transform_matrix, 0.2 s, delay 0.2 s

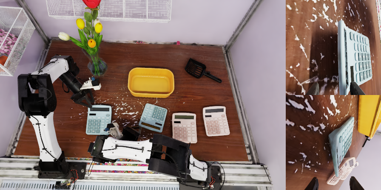R 163 -23 75, 61 -48 -63, 58 -27 77, 45. L 313 220 46, -47 -57 -68, -83 1 56, 45. Camera -19 -35 840, 44 -1 -90, 2 -100 2
right matrix: 0.539 0.583 0.609 0.163 0.834 -0.265 -0.484 -0.023 -0.121 0.768 -0.629 0.075; gripper: 0.045
left matrix: 0.310 -0.827 -0.468 0.313 -0.824 0.011 -0.566 0.220 0.473 0.562 -0.679 0.046; gripper: 0.045

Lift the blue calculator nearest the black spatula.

right matrix: 0.508 0.565 0.650 0.168 0.840 -0.157 -0.519 -0.032 -0.191 0.810 -0.555 0.071; gripper: 0.046
left matrix: 0.301 -0.839 -0.452 0.312 -0.824 0.010 -0.567 0.223 0.480 0.544 -0.689 0.066; gripper: 0.046
